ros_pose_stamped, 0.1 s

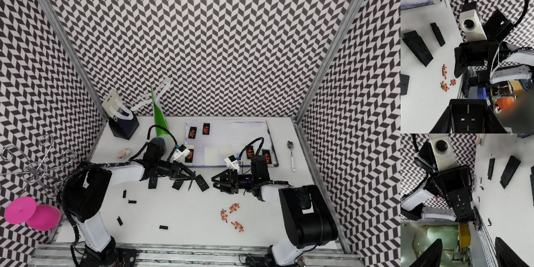R 266 -87 133, -2 99 -13, 8 -12 -99, 60. L 285 10 139, -18 -97 -18, -29 -13 95, 38. Camera -102 -61 881, 64 5 -77, 6 -100 -2
right_pose: {position: {x: 0.2663, y: -0.0865, z: 0.1327}, orientation: {x: -0.750, y: -0.038, z: -0.018, w: 0.661}}
right_gripper: {position: 0.0604}
left_pose: {position: {x: 0.2846, y: 0.0099, z: 0.1394}, orientation: {x: 0.750, y: -0.170, z: 0.027, w: 0.639}}
left_gripper: {position: 0.0381}

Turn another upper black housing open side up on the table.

right_pose: {position: {x: 0.2422, y: -0.1404, z: 0.1188}, orientation: {x: -0.795, y: -0.112, z: -0.005, w: 0.596}}
right_gripper: {position: 0.0614}
left_pose: {position: {x: 0.2621, y: 0.0176, z: 0.1205}, orientation: {x: 0.761, y: -0.276, z: 0.000, w: 0.587}}
left_gripper: {position: 0.0343}
